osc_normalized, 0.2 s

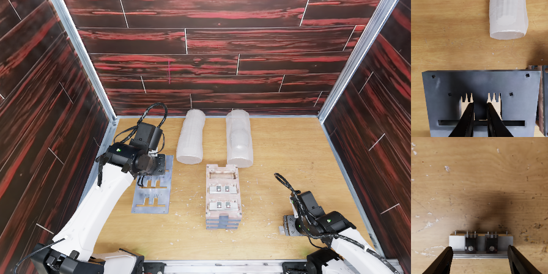R 148 -267 50, 32 0 -95, 4 -100 1, 62. L 284 233 243, 45 0 -89, -1 -100 0, 12. Camera -111 57 890, 63 0 -78, 0 -100 -1

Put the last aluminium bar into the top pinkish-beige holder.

[-0.009, -0.007, -0.006, -0.002, 0.006, -0.003, -0.39, -0.001, -0.003, 0.000, 0.000, 0.000, 0.000, 1.00]
